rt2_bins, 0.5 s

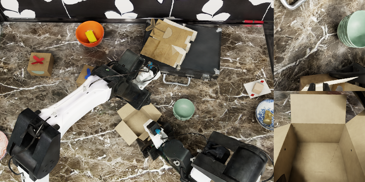R 251 -17 21, 69 61 -37, 66 -75 0, 83. L 335 -16 94, 5 -49 -87, -69 -65 33, 10. Camera -1 -3 939, 40 2 -92, 1 -100 -2

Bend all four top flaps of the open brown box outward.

0 128 128 128 128 128 128 32 133 123 125 131 131 127 230
